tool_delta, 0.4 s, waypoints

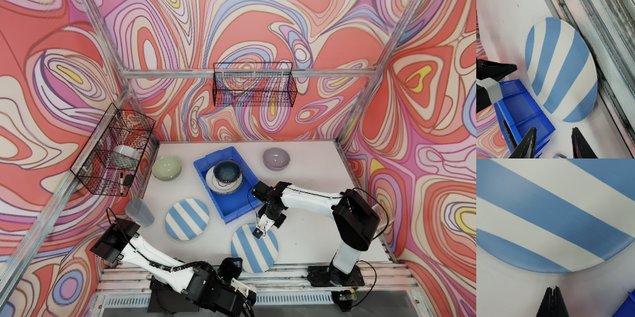R 126 839 323, -7 99 -9, -77 0 64, 0. L -7 793 159, 47 66 58, -43 75 -51, 34. Camera 890, -1 77 64, 100 1 0

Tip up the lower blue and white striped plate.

R496496533500500500500 L500500500
